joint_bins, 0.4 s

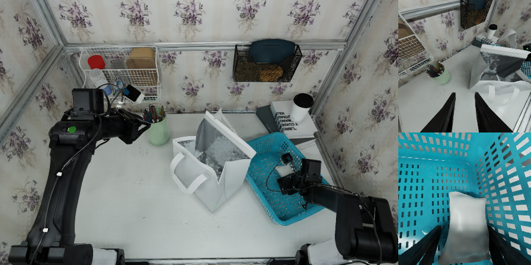R joints -11 85 30 3 -5 -28, 333 -339 31, 64 -1 -77, 27 -93 24, 75. L joints -2 79 96 -57 33 24, 342 201 369, 63 -56 -54, -66 -75 1, 30. Camera -145 35 886, 65 -1 -76, -1 -100 0

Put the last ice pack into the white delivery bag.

127 129 128 129 127 126 173 128 128 128 128 128 128 86
